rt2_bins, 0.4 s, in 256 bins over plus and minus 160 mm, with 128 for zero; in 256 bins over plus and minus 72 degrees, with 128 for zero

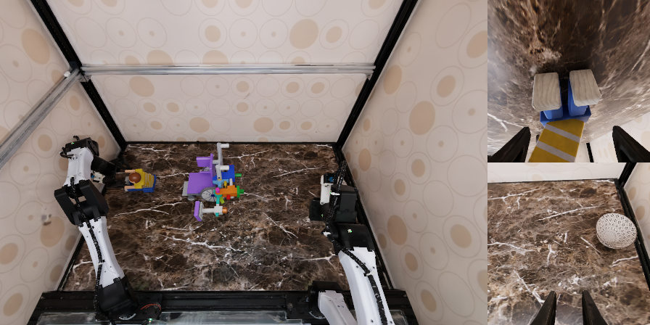R 278 -320 209, 75 -3 -66, -4 -100 0, 27. L 480 446 65, 18 -44 -88, 98 10 15, 81. Camera -109 -58 888, 64 -1 -77, 0 -100 1

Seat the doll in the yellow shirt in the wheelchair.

0 128 128 128 128 128 128 182 128 129 128 128 128 128 34
